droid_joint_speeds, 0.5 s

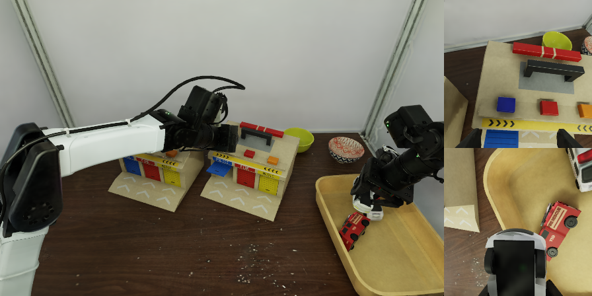R joints 10 72 62 -59 -12 37, 266 -320 170, 30 25 -92, -37 -86 -35, 39. L joints -46 119 104 -21 -13 -21, 442 1 207, 70 -40 -58, -38 -91 16, 65. Camera -177 16 669, 78 -1 -63, -1 -100 0

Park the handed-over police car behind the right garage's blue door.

[0.04, 0.03, -0.17, 0.77, -0.39, 0.31, 1.00, -0.16, -0.20, -0.54, 0.74, -0.02, -0.55, 0.26]
